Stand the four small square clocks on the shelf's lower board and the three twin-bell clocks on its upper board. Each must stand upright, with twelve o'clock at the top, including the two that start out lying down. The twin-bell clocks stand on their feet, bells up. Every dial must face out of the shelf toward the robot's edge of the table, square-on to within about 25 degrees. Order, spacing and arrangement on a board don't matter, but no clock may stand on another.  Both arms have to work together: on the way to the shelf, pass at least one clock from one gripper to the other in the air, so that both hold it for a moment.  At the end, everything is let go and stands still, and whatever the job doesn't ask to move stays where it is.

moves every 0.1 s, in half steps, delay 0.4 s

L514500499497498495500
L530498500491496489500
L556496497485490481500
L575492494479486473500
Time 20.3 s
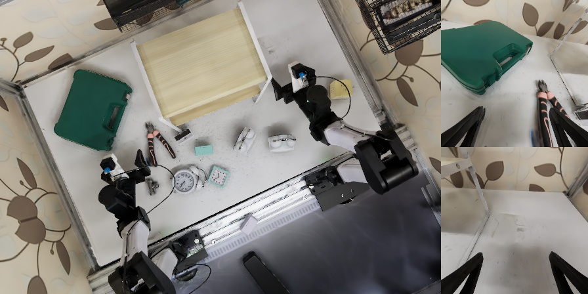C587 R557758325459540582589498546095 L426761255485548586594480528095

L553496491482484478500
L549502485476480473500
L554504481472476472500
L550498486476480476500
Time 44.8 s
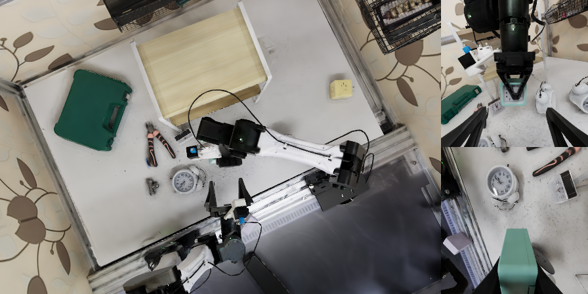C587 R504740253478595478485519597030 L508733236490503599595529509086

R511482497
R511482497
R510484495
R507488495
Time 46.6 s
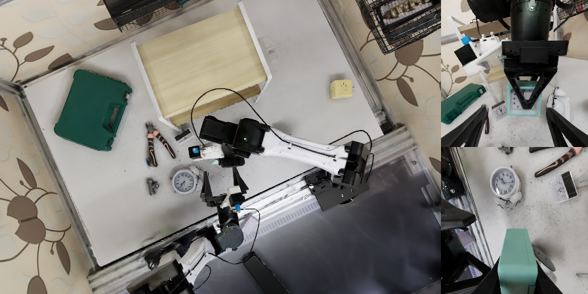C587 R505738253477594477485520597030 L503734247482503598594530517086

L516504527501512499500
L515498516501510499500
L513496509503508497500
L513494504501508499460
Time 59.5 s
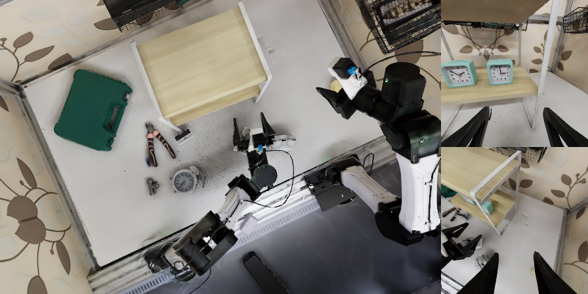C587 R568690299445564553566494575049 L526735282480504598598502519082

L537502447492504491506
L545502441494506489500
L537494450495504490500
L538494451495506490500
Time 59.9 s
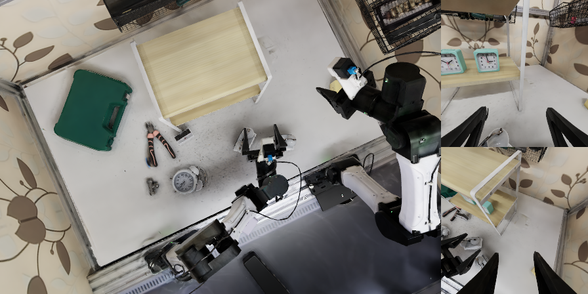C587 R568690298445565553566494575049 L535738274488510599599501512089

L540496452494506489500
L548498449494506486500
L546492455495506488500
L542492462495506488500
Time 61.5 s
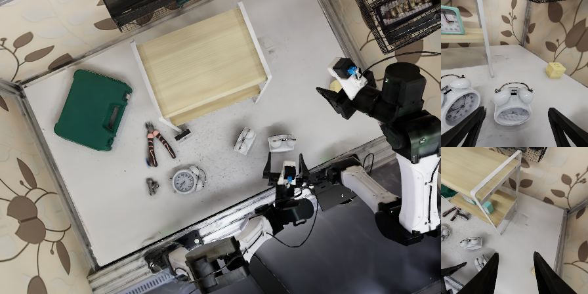C587 R568690298445565553566494575049 L555750256507526596600493495092

L503484505503496497500
L502482504503496497500
L502482504504494498500
L499484504504494498500
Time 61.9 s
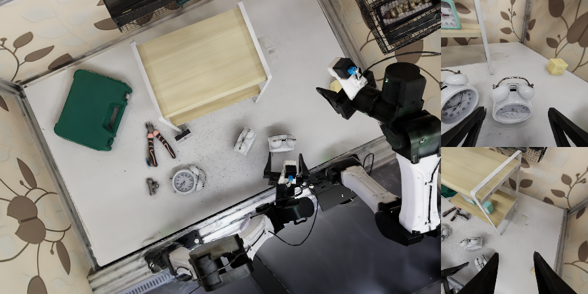C587 R568690298445565553566494575049 L555753256507528596600494495092

L499484504504494498500
L497486503504494498500
L497486503504494498500
L497486503504494498500
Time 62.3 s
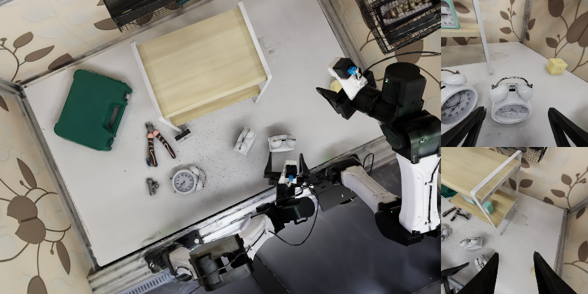C587 R568690298445565553566494575049 L556753257507528596600494495092

L497486503504496498500
L497486503503496500500
L497486503503496500500
L497486503503496500500
L497486503504496498500
L497486503504496498500
L497486503504496498500
L497486503504496498500
L497486503504496498500
L497488503504496498500
L497488503
L499490501
L500492500
L500492500
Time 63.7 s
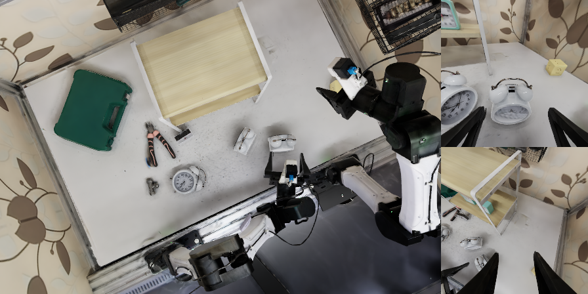C587 R568690298445565553566494575049 L556752257506527596600493496092

L500494500
L500494500
L498508511500496503500
L497524521499494504500
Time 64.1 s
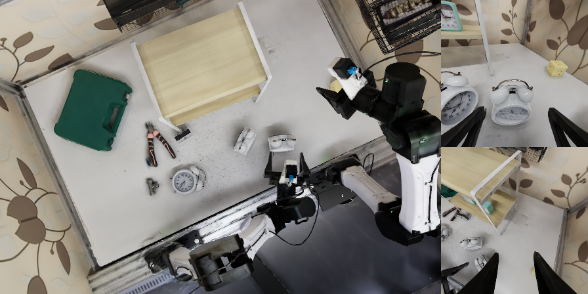C587 R568690298445565553566494575049 L556752257505526596600493496092

L496542531496492507500
L492560533495492512500
L490560529495492512500
L493554526496494510500
L496544523496494507500
L495540520497494506500
L495536517497496506500
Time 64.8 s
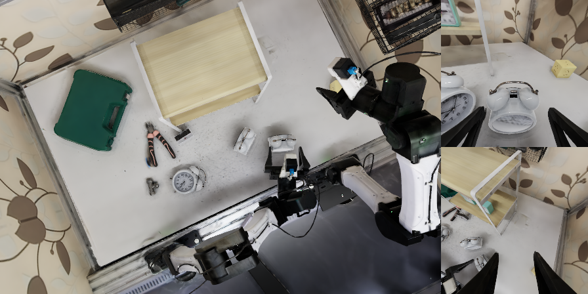C587 R568690298445565553566494575049 L555758263500528596600496501092

L495536514497496506500
L495526509497496506500
L497518506
L497510500500498503460
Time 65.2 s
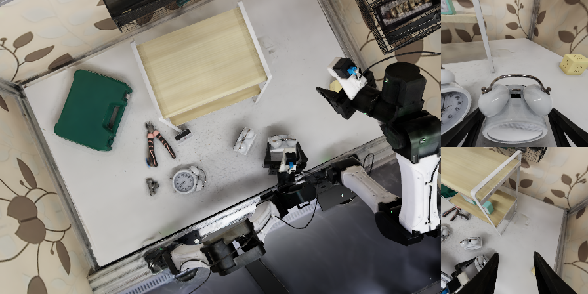C587 R568690298445565553566494575049 L555763266497529596600499504092

L496512499499500504460
L494514497499500504460
L494514497497500503460
L494514497497500503460
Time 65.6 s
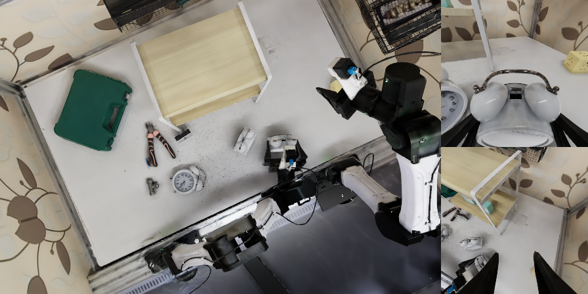C587 R568690298445565553566494575049 L555765268496529596600499505084

L494496497
L494478497
L486450501499496504490
L476422503499494504490
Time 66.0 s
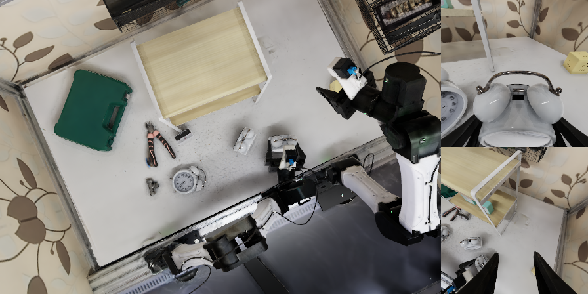C587 R568690298445565553566494575049 L555765268496529596600499505084

L478418504500494500490
L472398510503492494490
L468392512504490493490
L462386512504488496490
L472404510504490496490
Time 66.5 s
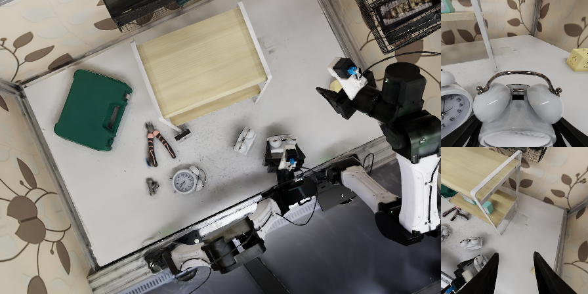C587 R568690298445565553566494575049 L553761267493532595600505505084

L468404509504490496490
L459406506504488496490
L449396508503488497490
L459404506505488494490
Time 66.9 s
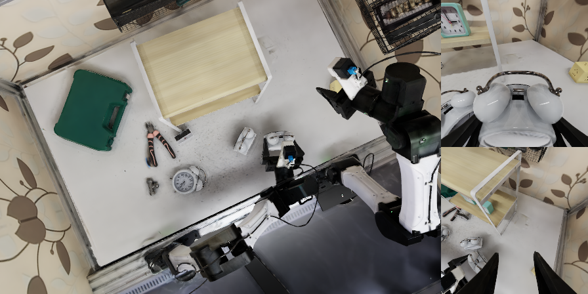C587 R568690298445565553566494575049 L549749269490532594600504509084

L459398506508490494490
L456400504507490495490
L446396506505488497490
L456406507505490497490
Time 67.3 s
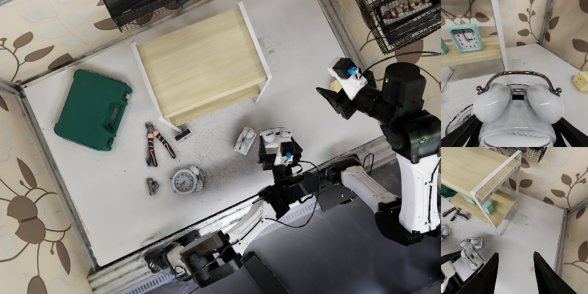C587 R568690298445565553566494575049 L544739271486533594599505513084

R491506492 L455402505507490495490
R483512482497500500500 L452402503505490497490
R479518476 L445396502505488497490
R486518482 L453408501507490495490
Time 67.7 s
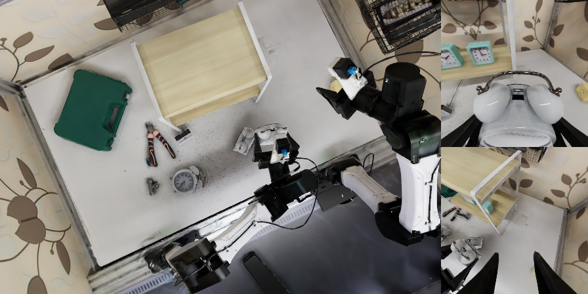C587 R568690298445565553566494575049 L538729272483532593599504517084

R480524477496504502500 L450404498507490495490
R471532469 L446406497505490497490
R459540455495502503500 L439396499505490497490
R473530470497506503500 L449410497505490494490
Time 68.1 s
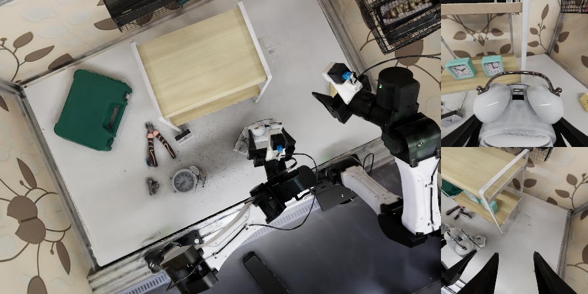C587 R564691294444565551563494577049 L533719274479532592598504520084

R476526476499510504500 L449406494505492494490
R472532472499510504500 L449408494505492497490
R461542457496506504500 L440404495504492498490
R475530474499510504500 L449416494504492496490
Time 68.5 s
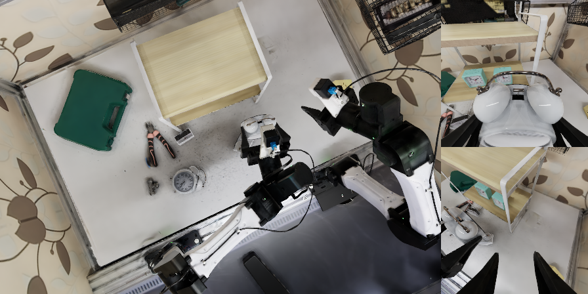C587 R558696286441567546559497581049 L526709275475532592597504525084

R476528479500514506500 L446412492504494496490
R472530475499514507500 L444412490503494497490
R465540458499510507500 L437406492503494497490
R476528476499512507500 L450420490
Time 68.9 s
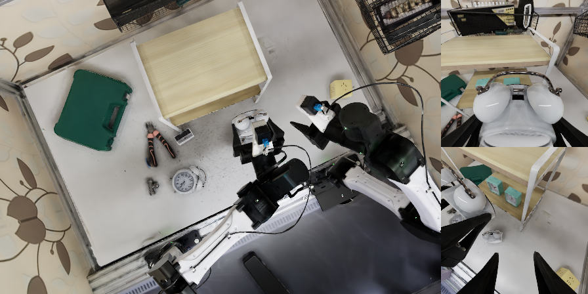C587 R552702277439568541555499583049 L520699276471531591596503529084

R479526478500514508510 L454424488504496498490
R474526472502514510510 L457430488501498499490
R466538454500510508505 L453426493501496499490
R477526472500512508500 L461440492
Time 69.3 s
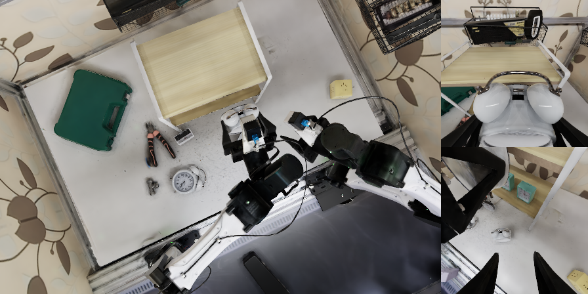C587 R546708268438569538553501585049 L513689277467531589594502534084

R482526478501516511507 L472464499
R479528470501516511507 L485486505
R472538451501512511500 L485490514
R480526471502512510500 L491488510
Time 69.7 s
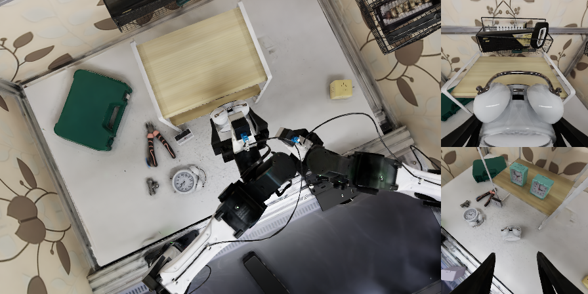C587 R542713259436568536551502586058 L506679277465529589593499537084

R483524474502516513507 L497486506
R483530466502516513507 L504486501
R480540444502510513500 L506486503
R486528468501512511500 L504486501
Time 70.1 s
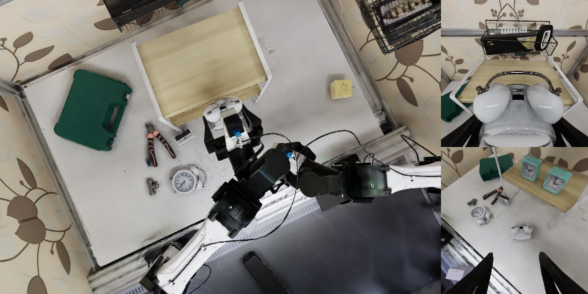C587 R539718250433566534549505587065 L503679279463531588593502538084

R490526472502516513506 L503484500
R490528464502514515506 L503486500
R491536444504510517500 L501486501
R492530466504512514500 L501486501
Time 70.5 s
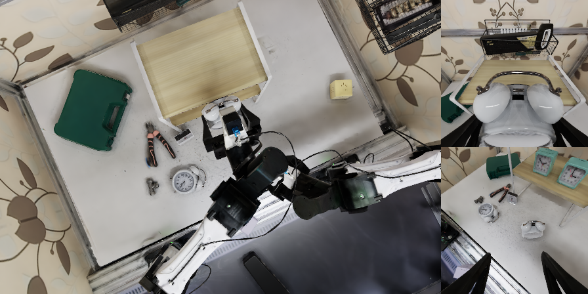C587 R536724241432566533548506587071 L504679279464531588593503537084

R495526469502514515507 L503486500
R497526462502514518507 L501486501
R498536445504510520500 L501486501
R498530466505510515500 L501486501
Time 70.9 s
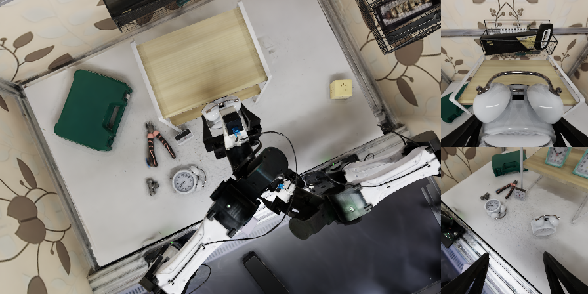C587 R535729231430564532547507588077 L504679279464531588593503537084

R501526472504512517500 L503486500
R502522464503512521500 L501486501
R504534445505508521500 L501486501
R504526466505508518500 L501488501
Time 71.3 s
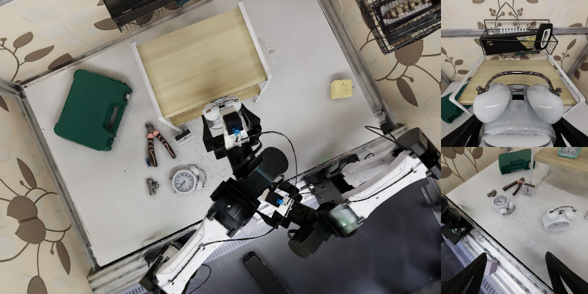C587 R535735221427561532546509588083 L504679279464531588593503537084

R505524470504510520500 L501488501
R507522466504508522500 L501488501
R510534447507506525500 L500488500
R507522466505506521500 L500488500
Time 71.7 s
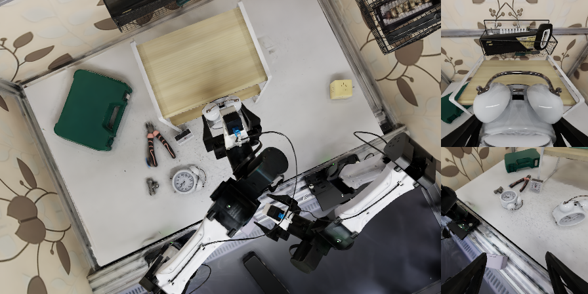C587 R535740211424557531545511589083 L504679279465531588593503536084

R505514467503506524500 L500490500
R503508460502506528500 L500490500
R506514449504502528500 L501490501
R505512459504504525500 L501490501
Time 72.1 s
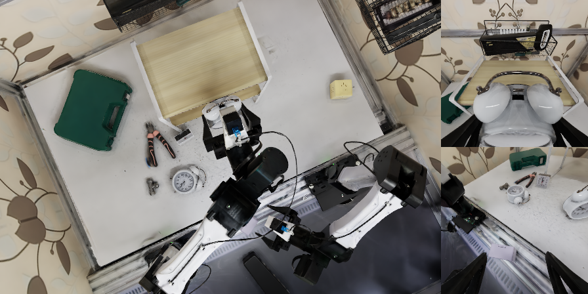C587 R537747203421553532544512589083 L504679279465531588593502536084

R501504474504506525500 L500490500
R498500482504506525500 L500490500
R499504486508504524500 L500490500
R500502492510504519500 L500490500
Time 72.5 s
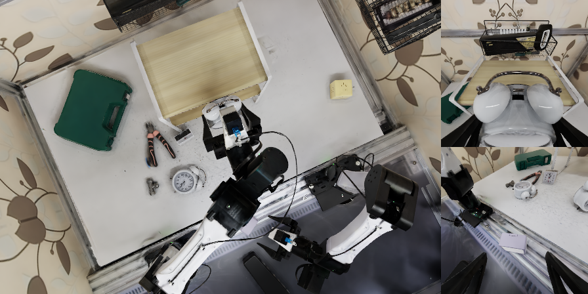C587 R538752194418548531542516589083 L504679279465531588593502536084

R501498493510502519500 L500490500
R499492499509502516500 L500490500
R498494509512502514500 L500492500
R494496516515504511500 L499492499
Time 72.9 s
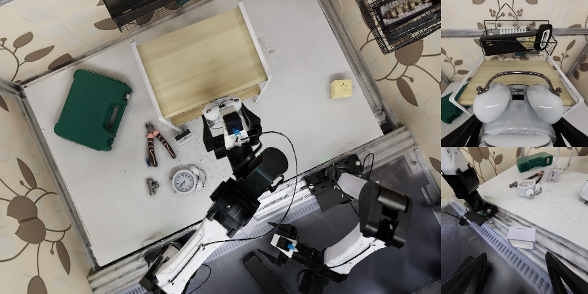C587 R538755190416543532543519588083 L504679279465531588593502536084

R491498519516506509500 L499494499
R487500521517506508500 L499494499
R491496519517504508500 L499494499
R494492522517504508500 L499494499
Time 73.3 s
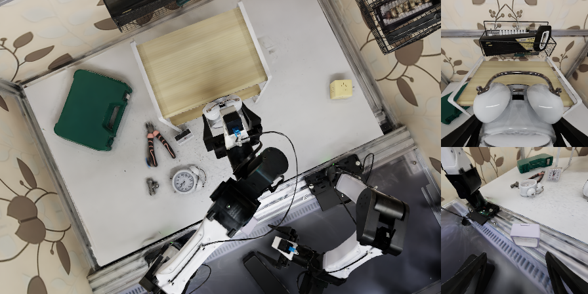C587 R538756188415541532543520588083 L504678279465531589593501536084

R497490519515502508500 L499494499
R497488519515502508500 L499494499
R498488520515502508500 L499494499
R498490520515502508500 L499494499
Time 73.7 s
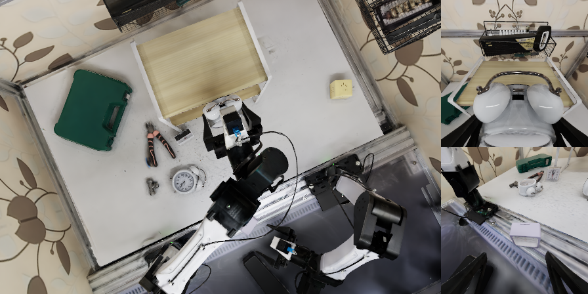C587 R538758188415541534544519588083 L504678279465530589593501536084

R498490520515502508500 L499494499
R498490520515502508500 L499496499
R498490520516502509500
R498490520517500508500
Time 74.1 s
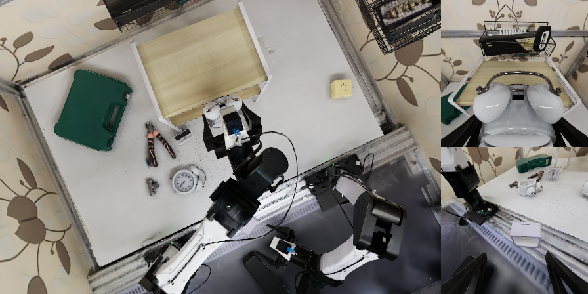C587 R538758188415541534544520587083 L504678279465530589593501536084

R498488520517500508500
R498490520516500506500
R498488520516500506500
R498490520516500506500
